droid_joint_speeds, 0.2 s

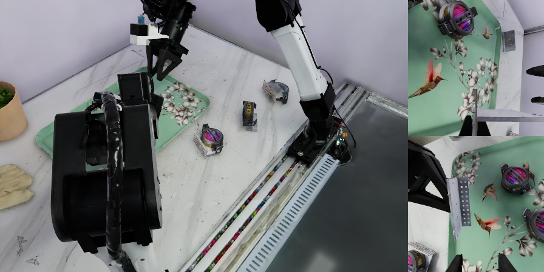R joints 10 125 111 -75 -50 -71, 392 -92 152, -13 75 -65, 97 -3 -23, 33. L joints -41 96 51 10 1 -66, 342 -9 116, 59 -57 -56, 12 -63 76, 2. Camera -127 331 648, 43 -51 -75, -76 -65 1

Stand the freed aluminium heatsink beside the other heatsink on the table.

[0.04, -0.08, -0.17, 0.13, -0.01, 0.09, 0.65, -0.05, 0.02, 0.06, -0.09, -0.03, -0.10, 1.00]
